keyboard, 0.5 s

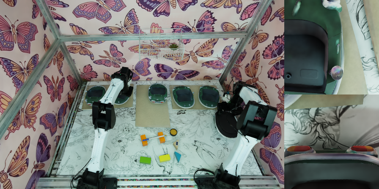R 525 823 504, 0 100 0, 100 -1 -8, 95. L -126 805 663, 2 95 30, 97 6 -25, 38. Camera 883, -1 77 63, 100 2 0

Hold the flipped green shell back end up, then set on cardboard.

L> f3
